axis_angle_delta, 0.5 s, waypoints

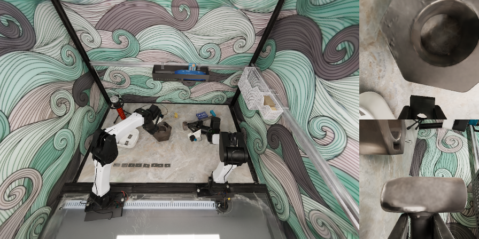R 381 -212 154, 55 81 -19, 17 12 98, 20. L 388 46 114, 25 -3 -97, -68 -71 -16, 22. Camera -146 -61 882, 62 -10 -77, -12 -99 3

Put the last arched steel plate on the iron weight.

right position: 0.0 0.0 0.0; rotation: 0.26 0.96 0.13 0.1; gripper: 0.0
left position: 0.1 -7.8 0.8; rotation: -0.39 -0.63 -0.68 5.0; gripper: 1.1
